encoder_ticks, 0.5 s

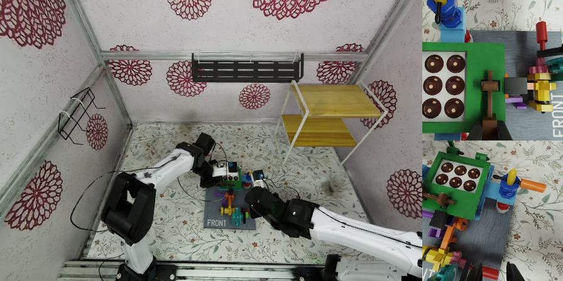R joints 59 75 50 -33 28 37, 233 -73 151, 66 15 -73, 23 -97 1, 25. L joints -28 104 78 -49 30 59, 303 52 126, -3 -54 -84, -100 3 1, 10. Camera -74 76 833, 65 2 -76, 2 -100 -1
2719,2901,2616,1672,2370,2474,25,1734,3228,2932,1487,2388,2723,10

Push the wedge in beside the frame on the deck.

2719,2901,2616,1672,2370,2474,24,1734,3228,2925,1493,2388,2724,25
